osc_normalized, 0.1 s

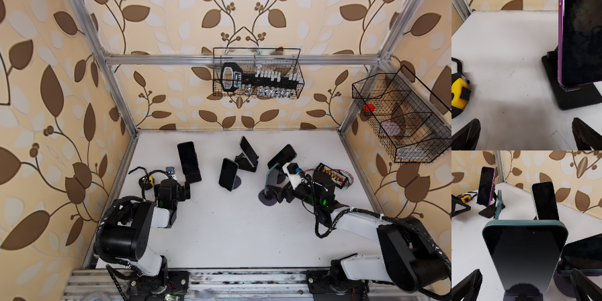R 325 -127 144, 69 67 -28, 70 -71 0, 93. L 361 295 52, 85 11 -52, 10 -99 -5, 93. Camera -162 77 885, 65 -1 -76, -1 -100 0

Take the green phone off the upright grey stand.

[0.012, 0.021, -0.011, -0.001, 0.007, 0.010, -1.00, 0.000, 0.000, 0.000, 0.000, 0.000, 0.000, -1.00]
